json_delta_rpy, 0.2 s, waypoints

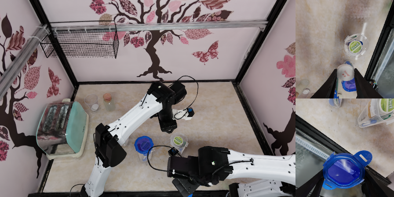R 49 -87 187, 13 6 -99, 60 -80 3, 86. L 263 -31 206, 0 -18 -98, -99 -16 3, 39. Camera -125 51 882, 64 1 -77, -1 -100 -2

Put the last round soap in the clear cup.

{"right": {"position": {"x": 19.0, "y": -2.1, "z": 8.9}, "rotation": {"roll": -1.4, "pitch": 1.4, "yaw": -3.0}, "grip": 0.81}, "left": {"position": {"x": 41.1, "y": 52.1, "z": -3.8}, "rotation": {"roll": 3.0, "pitch": 1.6, "yaw": 12.7}, "grip": 0.37}}
